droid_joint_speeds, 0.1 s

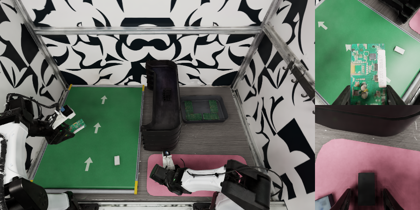R joints 66 85 30 -14 28 52, 182 -96 18, 56 9 -82, 16 -99 0, 47. L joints 25 79 79 -77 32 72, 273 324 239, 37 -44 -82, -77 -63 -1, 47. Camera -104 -43 911, 61 -1 -79, -1 -100 1

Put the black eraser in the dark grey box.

[0.00, 0.00, 0.00, 0.00, 0.00, 0.00, 0.49, 0.00, 0.00, 0.00, 0.00, 0.00, 0.00, 0.61]
